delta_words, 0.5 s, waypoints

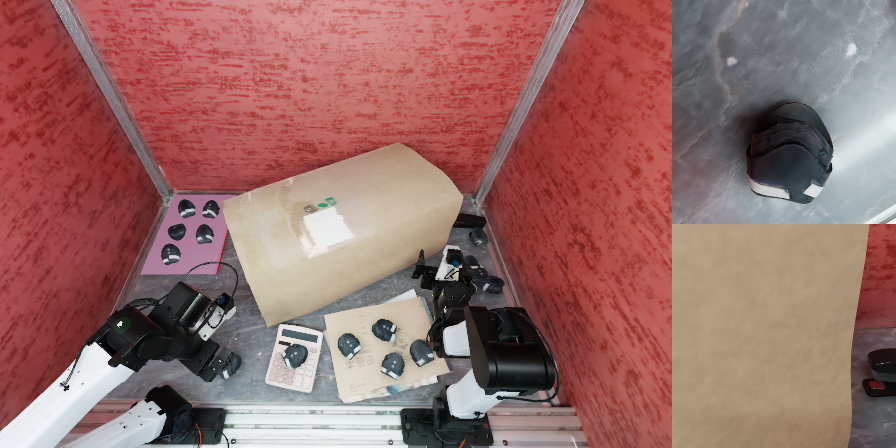R 289 736 497, 13 5 99, 99 2 -13, 91. L -267 733 247, 16 96 23, 83 0 -56, 90. Camera 878, 1 77 64, 100 -1 0

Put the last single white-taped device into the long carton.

R right 0 L left 6 up 2 near 11 tipnear 1 tipleft 1 open 1
